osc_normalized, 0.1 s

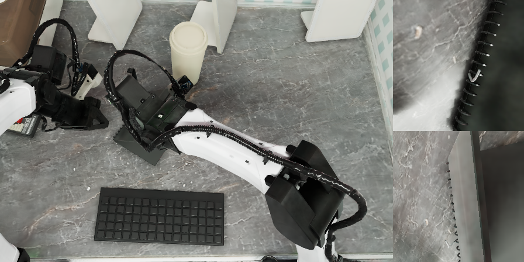R 347 61 98, 51 19 -84, -56 -67 -49, 40. L 341 160 52, 5 -56 -82, -20 -81 54, 0. Camera -1 -1 851, 38 -7 -92, -1 -100 7

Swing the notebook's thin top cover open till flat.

[-0.007, -0.008, -0.009, -0.018, -0.034, -0.019, 0.18, -0.002, 0.002, 0.000, 0.000, 0.000, 0.000, 1.00]
